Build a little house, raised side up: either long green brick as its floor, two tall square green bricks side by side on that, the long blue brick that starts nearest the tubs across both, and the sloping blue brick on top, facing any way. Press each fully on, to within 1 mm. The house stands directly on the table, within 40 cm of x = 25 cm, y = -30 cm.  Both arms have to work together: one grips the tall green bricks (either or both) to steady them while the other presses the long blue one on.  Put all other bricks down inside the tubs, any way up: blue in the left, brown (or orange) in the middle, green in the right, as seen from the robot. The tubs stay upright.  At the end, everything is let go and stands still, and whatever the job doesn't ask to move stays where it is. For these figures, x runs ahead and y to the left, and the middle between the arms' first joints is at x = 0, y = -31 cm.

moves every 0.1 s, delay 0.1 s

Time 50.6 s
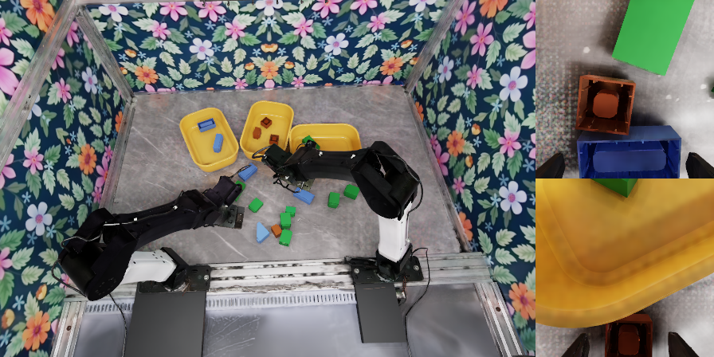C562 R525720371521587545589502455056 L463721335507595529599497485088

R503511500 L504502507498499501500
R504510500 L503504506497498502500
R504510499498501498500 L503503506498498502500
R504510499498501498500 L503500506
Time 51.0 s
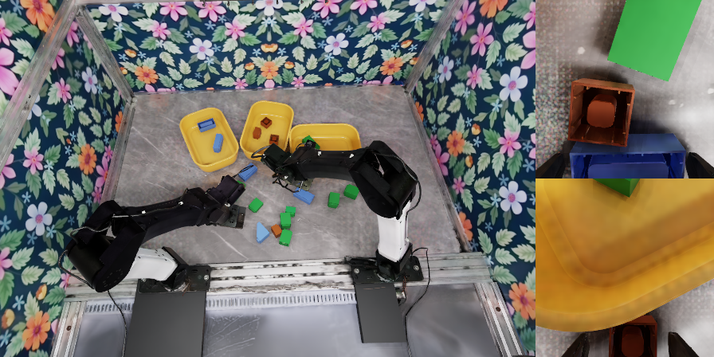C562 R525720371521587545589502454056 L463723335505596526599499485088

R503509499 L503498506
R502506500 L502497505
R502502500 L502497505
L502497505
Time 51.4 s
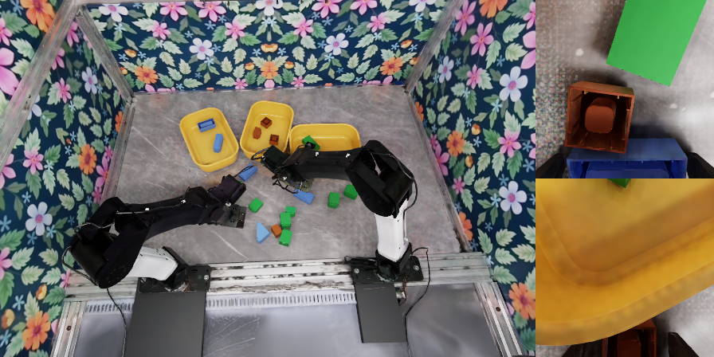C562 R525723371523587544589500454056 L463724335504596526599500486088

L502497505
L501498503
hold
hold
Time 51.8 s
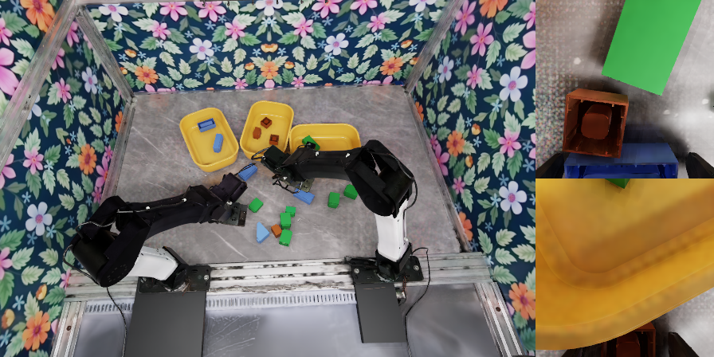C562 R526723371523587544589500454056 L464723336504596527599499486088

hold
hold
R500500500500500500460 L499500500499500500460
R500500500500500500460 L499500500499500500460
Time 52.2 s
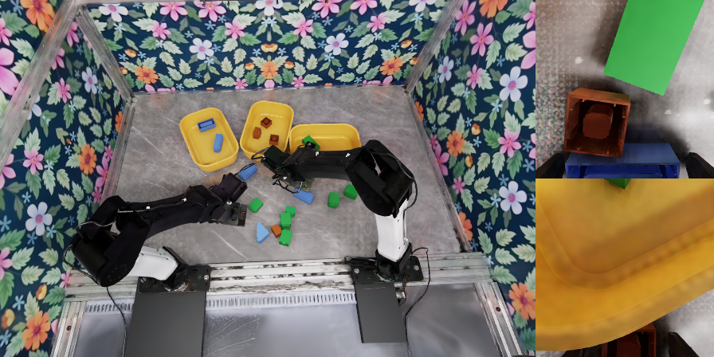C562 R525723371523587544589500453047 L464723336504596527599499487079

R500500500500500500463 L500500500499500500460
R500500499500500500470 L501500499499501500460
R500500499500500500470 L501500499500501500460
R500500499500500500470 L501500499500501500460
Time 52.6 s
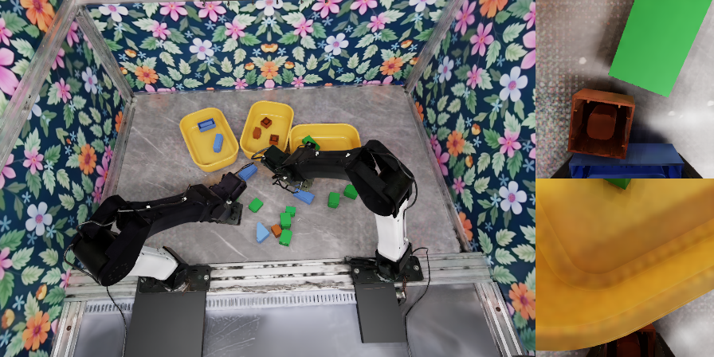C562 R525723371523587544589500453031 L464723337503596526599500487063

R500487500502498502490 L501488500505502495490
R500473500504496504490 L502476500510503491490
R500452500504490502490 L500460504511501490490
R499434500505484501490 L497455506508500492490
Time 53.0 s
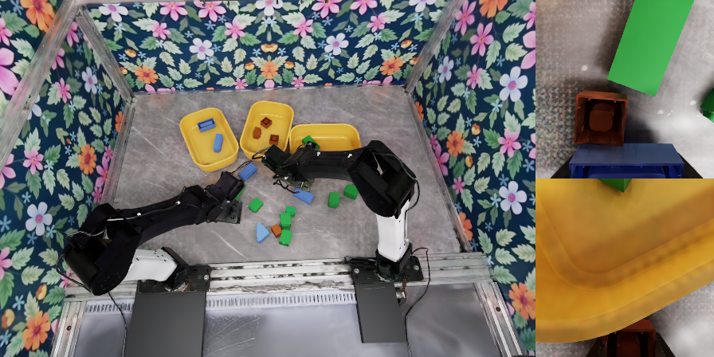C562 R526720371521587545589502454031 L464718338509594533599495487063

R498425503503478498490 L493459517500497497490
R496422506502474495490 L493461529496495499490
R491438518500473493490 L493473535493495500490
R487457526499473492490 L493487532492496500490
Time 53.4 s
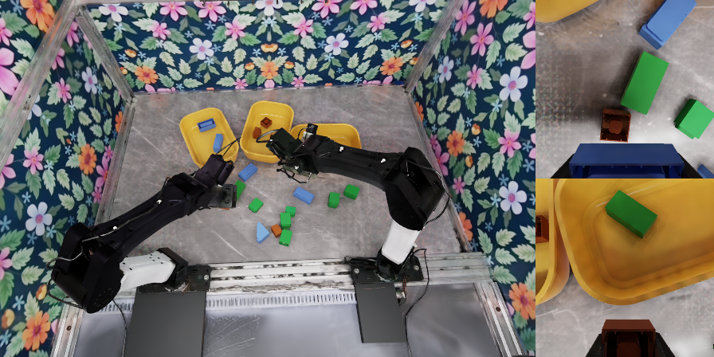C562 R524698374512584553595505471031 L462703347511592538599491494063

R487477524497476492490 L494498521492498500490
R484497526497476492490 L496500522493498500490
R479510529496474492490 L497498527494497499490
R479512527497477494490 L499497526496498498490
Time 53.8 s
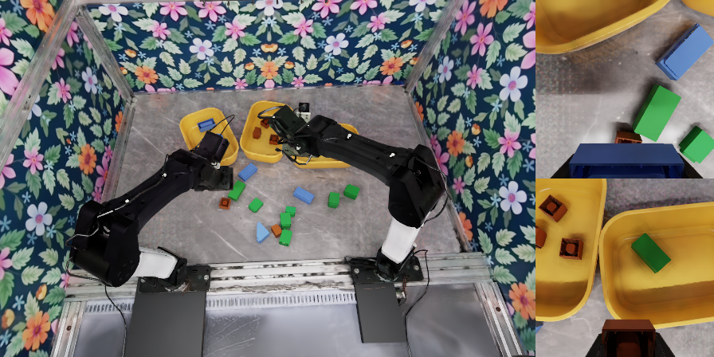C562 R522690383508583556599497490031 L459702356507595531600492501063

R474509534500476497490 L498497528496497498490
R471506537502474498490 L497498528495496498490
R473502533502478500490 L498498524495497498490
R472504535502476499490 L498499526495496499490
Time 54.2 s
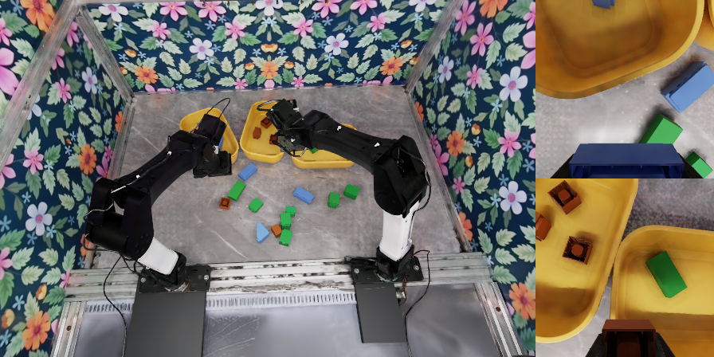C562 R518696391504584554599489510031 L457701367505596528599492508063

R470505537502473499490 L497499526494495499490
R473502530503478500490 L499499520495496499490
R474504531503476500490 L497501520494495498490
R473505532503474499490 L496502520493494498490
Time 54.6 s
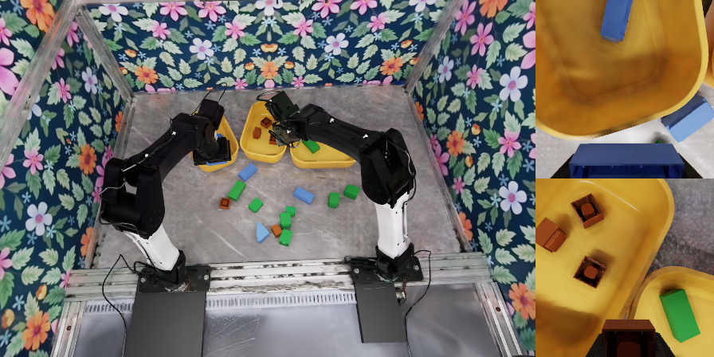C562 R514700400497585553595485528031 L455700376504597524599493513063

R469505539503470499490 L495504528493492498490
R470507541503469498490 L495507528492491499490
R471508536503468497490 L496512522491490499490
R471508532503467497490 L497515518491490499490
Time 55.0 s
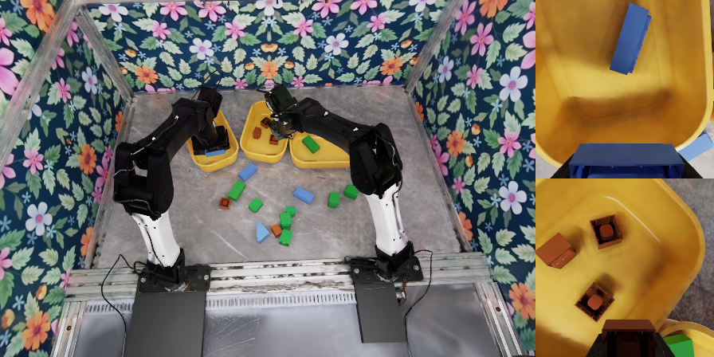C562 R509704411489585552585481548031 L453701386502598519598494521063

R472509527503466497490 L498521508491490498490
R474511524502466497490 L498525501491490498490
R480516515501466496490 L500527496491489498490
R483519508501468496490 L501525497492489498490
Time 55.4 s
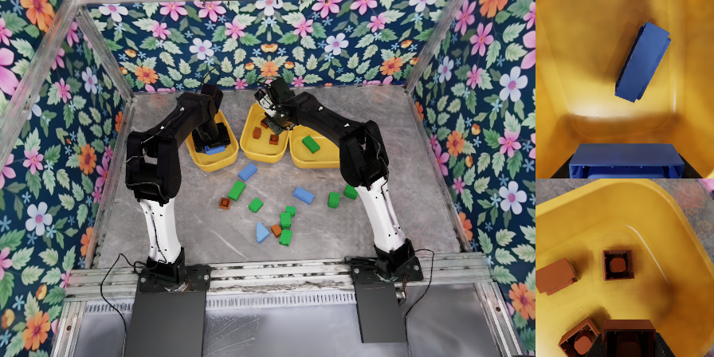C562 R504708420480585549568476569031 L452708390500599511595496530063

R486514501501474498490 L502517498494491498490
R485511500500481500490 L502513498495494498490
R485508501500487502490 L502511499496496499490
R486509502500490503490 L502512498496497499490
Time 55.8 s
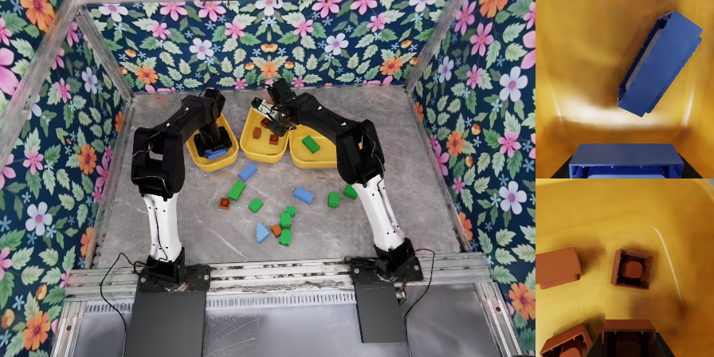C562 R503714421476587544552473581031 L452713390500600506593498536063

R488508501500492503490 L501512497495497499490
R488506502500494503490 L501511496496498499490
R489506503500495504490 L501510497496498499490
R489507503500496504490 L501510497496498499490
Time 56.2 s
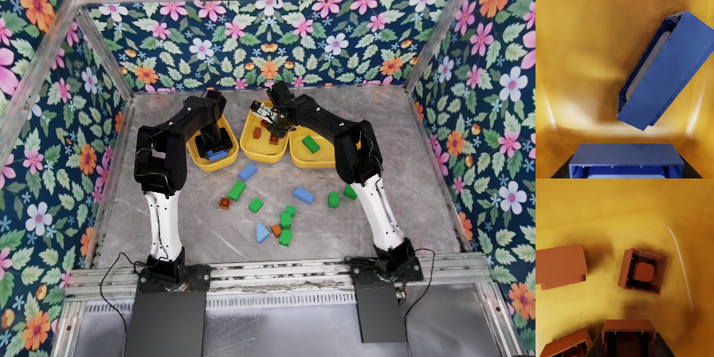C562 R503717421476588542548474583031 L452716391500600504593499538063

R489508503500496504490 L501512497496498499490
R488504504500496504490 L501510497496499499490
R488501504501496505490 L501506497497499499490
R488499504501496505490 L502503498
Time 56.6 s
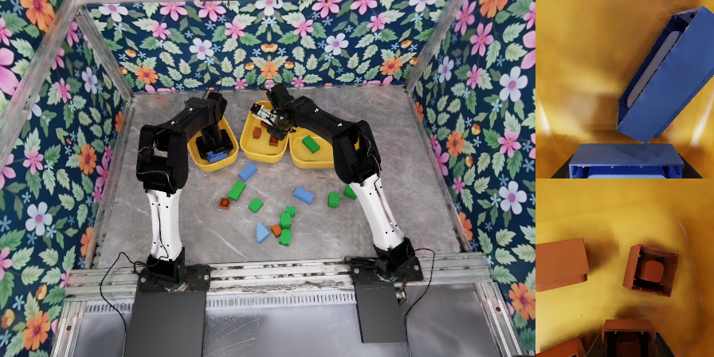C562 R503720420477588540548474584031 L452719391499600502592500538063

R489497503501496505490 L501502498
R489497503501496505490 L501503497
R489497503501496505490 L501504496
R490497503501496504490 L501503496
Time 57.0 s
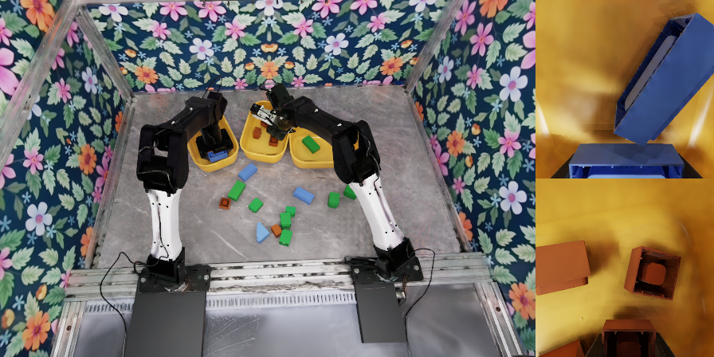C562 R503720420476588540548475584031 L452719391499600502592500538063

R492498503501497503490 L500502496
R495498502 L500501498
R498499501
hold
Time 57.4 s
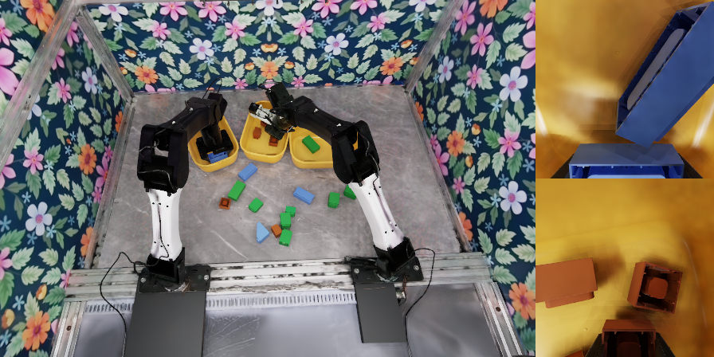C562 R500720421472587540546476585031 L452719390500600501592500539063

hold
hold
hold
R501500500500501500518 L500500500500500500515
R501500500500500500518 L500500500500500500515
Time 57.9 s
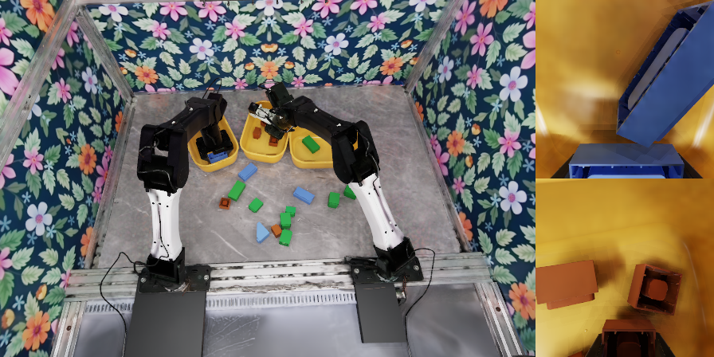C562 R500719421471587540546476586031 L452719390500600500592500539063

R501487500502501501517 L500499500501500500514
R501473500504501502500 L500497500
R501459498503503502500 L500493500502500499500
R502445497502506503500 L500488500503500499500
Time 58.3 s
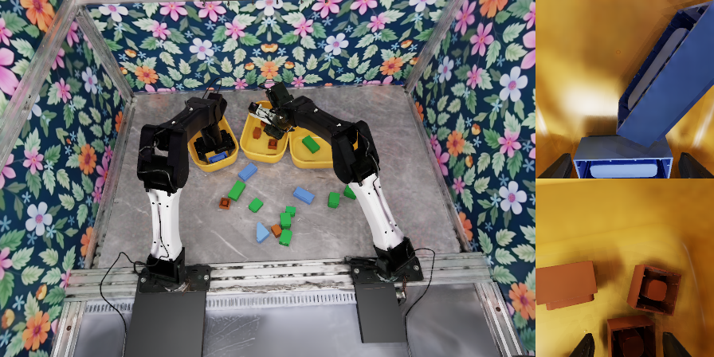C562 R500719421471587540546476586048 L452719390500600500592500539077

R502431495501508504500 L500484500504500499500
R502423486501510504500 L500474500506501499500
R505424475499511504500 L500465500508501498500
R508441469498511502500 L500454499508503498500
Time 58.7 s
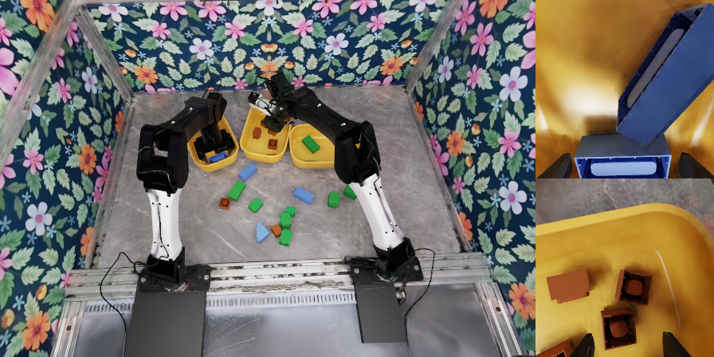C562 R500707421471586541552478583048 L452718390500600502592499539077

R505456468498509502500 L500450497508506499500
R504472469498507501500 L501450491506508500500
R505485469497507500500 L502449488507509500500
R506489472497507500500 L504456482507510500500
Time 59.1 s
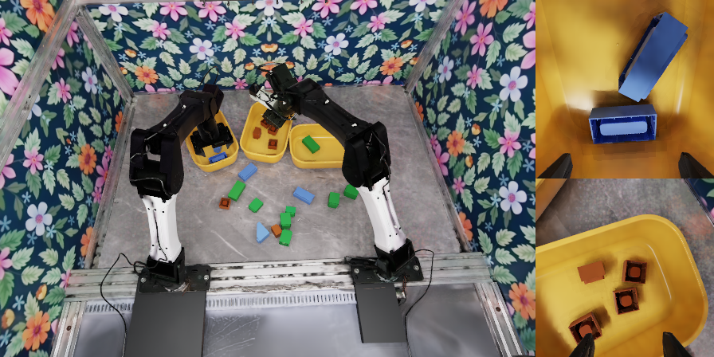C562 R501696416471586543557480579048 L452708390501600506593497537077

R505486474499506500500 L506464477507510500500
R504482476501506501500 L507480472506511500500
R503479477502506502500 L508493469505511501500
R502480475502507503500 L508500474506511500500
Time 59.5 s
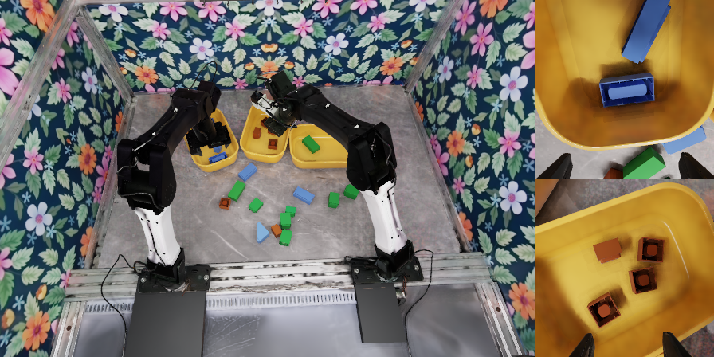C562 R503698408475589539561483578048 L452699382502600509595495530077

R502482473502507503500 L509501479509511500500
R503485464501509503500 L509500485510510500500
R503486458501511504500 L509500487511510499500
R502485465501510504500 L507498495510508500500
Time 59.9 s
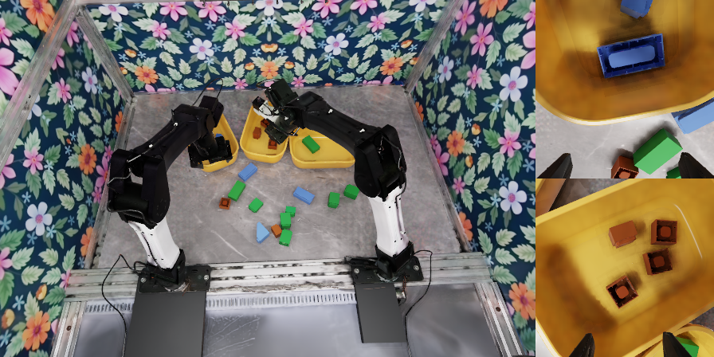C562 R504698399476589538565486575048 L454702372503599510597495522077

R502485465502511505500 L506498495510508500500
R504487465501512505500 L506498495510508500500
R507491463500512503500 L505499493509508500500
R505490460500513504500 L505499492509508500500
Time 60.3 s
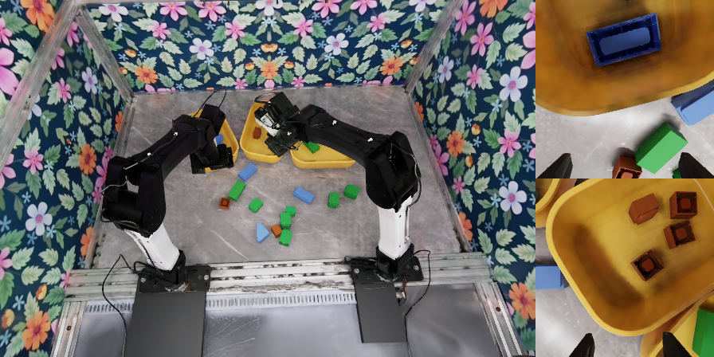C562 R504698387476590537571490570048 L455704368504599513598494517077

R505491458500514504500 L506499493510509501500
R507492463500513504500 L506499494509508501500
R507492462500514504500 L506499494509508501500
R508494461499515504500 L505500494510508500500
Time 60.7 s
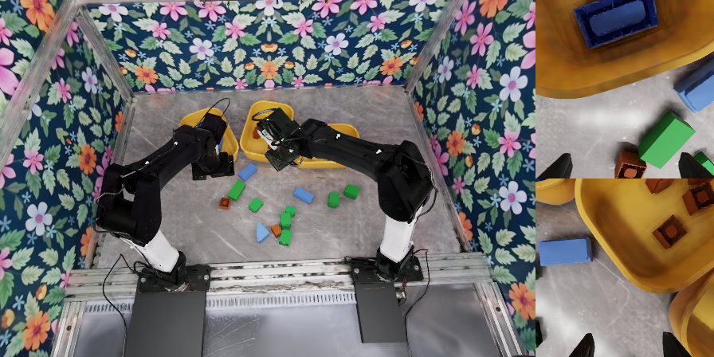C562 R504698375478590536576493564048 L456706364505599515599494512077

R509495467499513503500 L504499494509508500500
R509495464499514503500 L504499494509508500500
R511497461498516503500 L506499495510509500500
R512497468499513502500 L505499496509508501500
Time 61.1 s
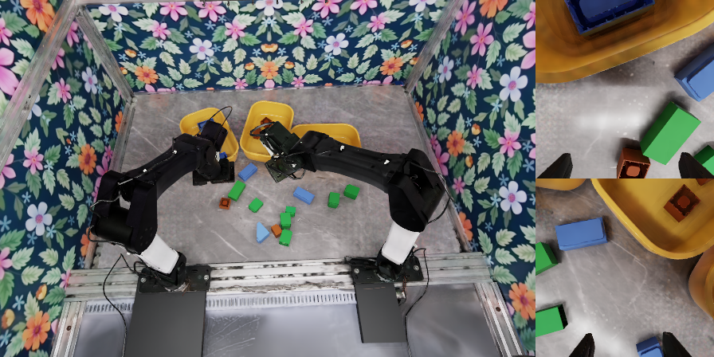C562 R505698364478591536583498555048 L457708360506598518600493506077

R512497466498514502500 L505500495509508501500
R514499465497515502500 L505500496510508500500
R516502458496517501500 L505502492510509500500
R515503455495517501500 L505501491511510500500
